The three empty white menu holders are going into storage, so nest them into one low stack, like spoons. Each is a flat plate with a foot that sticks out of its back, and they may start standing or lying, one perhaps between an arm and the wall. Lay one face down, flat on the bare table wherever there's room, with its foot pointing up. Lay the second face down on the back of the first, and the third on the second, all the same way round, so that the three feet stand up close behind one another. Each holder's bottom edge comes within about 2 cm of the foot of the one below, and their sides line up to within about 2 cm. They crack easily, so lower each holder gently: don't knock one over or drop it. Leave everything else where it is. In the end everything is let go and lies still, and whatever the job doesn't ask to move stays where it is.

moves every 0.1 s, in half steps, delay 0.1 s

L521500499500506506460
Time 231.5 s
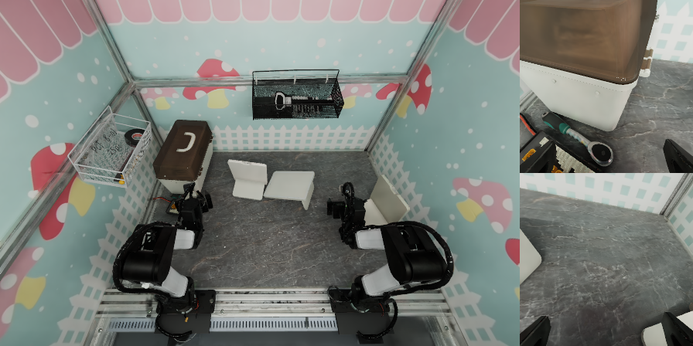C551 R589704379512540591598478497094 L428697380475532591596500527094

L544498497500512513460
L568498495502518523474
L580496491502522529494
L551494495504514524500
L549488493507512525500
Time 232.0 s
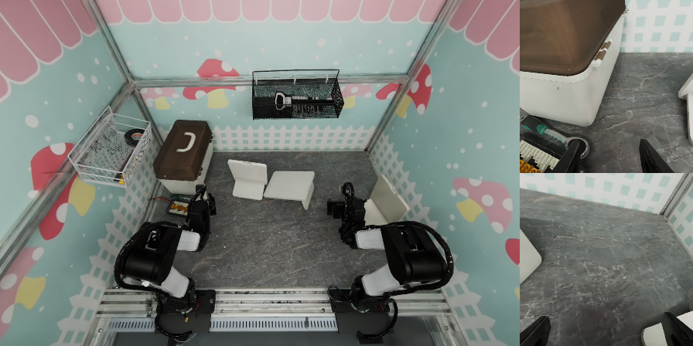C551 R589704379512540591598478497094 L440698379484532594599509514050

L557486495508514529500
L555490493507512527500
L565490492508516529500
L564488490508516529500
L554486492509512526500
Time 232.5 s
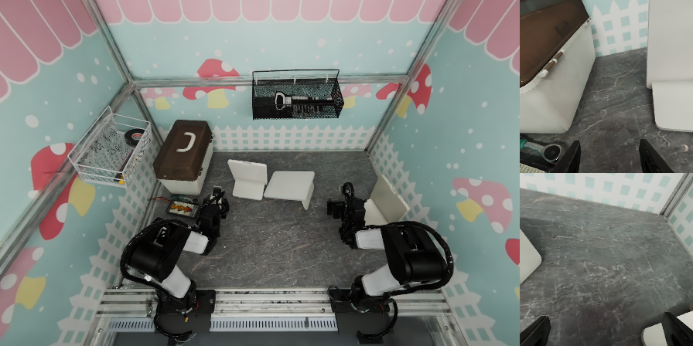C551 R589704379512540591598478497094 L453699378492529596597524501050

L563486493509516526500
L566486494510516528500
L562484495509514526500
L569480497511516526500
L571476498513516525500
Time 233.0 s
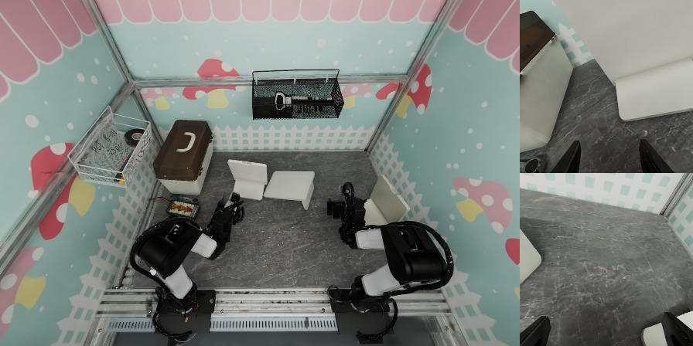C551 R589704379512540591598478497094 L467700374502528596590541486050

L565480498512514523500
L571484496512514523500
L573484496513516525500
L569484497512514523500
L571484496512516523500
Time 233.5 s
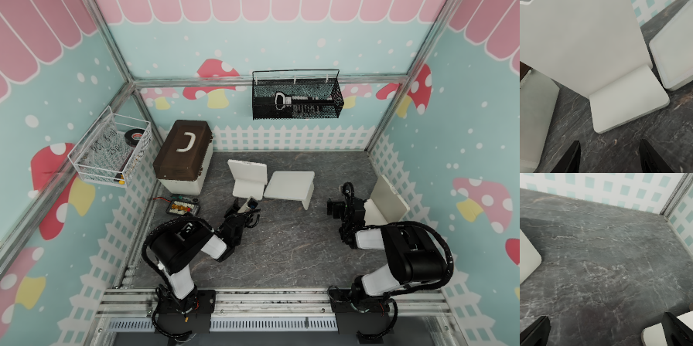C551 R589704379512540591598478497094 L482701372512526596579556475050

L575484495513516525500
L568486495512514521500
L573490491512516523500
L575494491513516525500
L569496493512516523500
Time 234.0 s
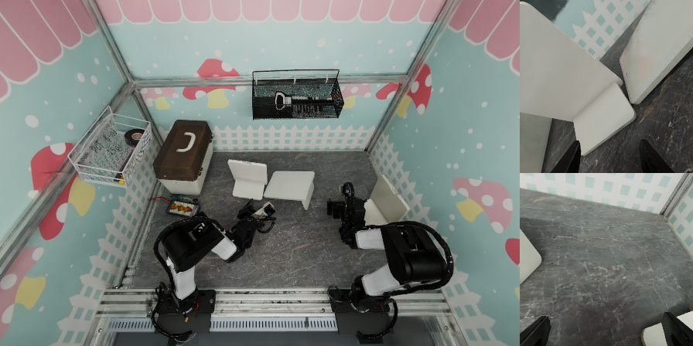C551 R589704379512540591598478497094 L497701369522524595565569468050

L574498493512516523500
L576498494513518525500
L572496494512516521500
L568502495510516522500
L561506498509514520500
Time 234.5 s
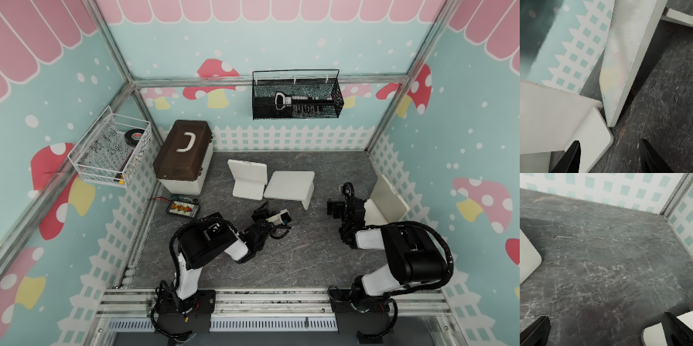C551 R589704379512540591598478497094 L512703366531523592549579464050

L555512500507514521500
L546514499504512518500
L539512501503510514500
L535510504503508509500
L532510506503508508500
